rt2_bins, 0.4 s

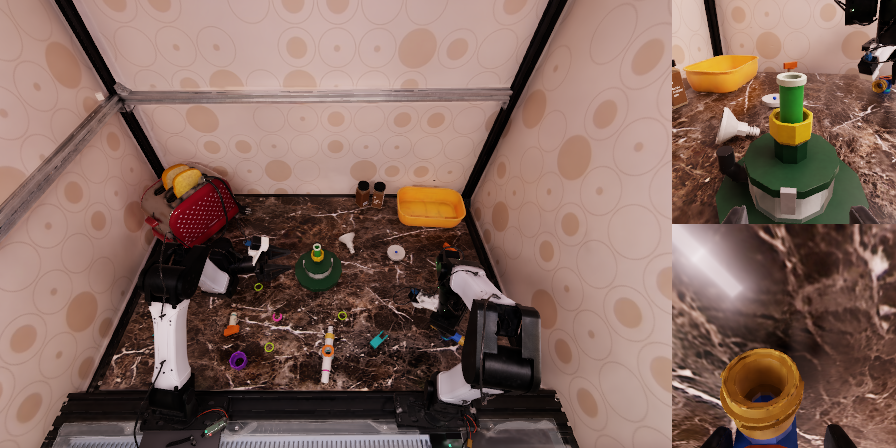R 198 -374 42, -14 -21 -97, 78 -62 2, 47. L 387 89 90, 13 -99 0, -99 -13 1, 50. Camera -131 -52 878, 64 -1 -77, -1 -100 1

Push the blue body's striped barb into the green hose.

0 123 127 121 128 131 127 115 128 128 128 128 128 128 112
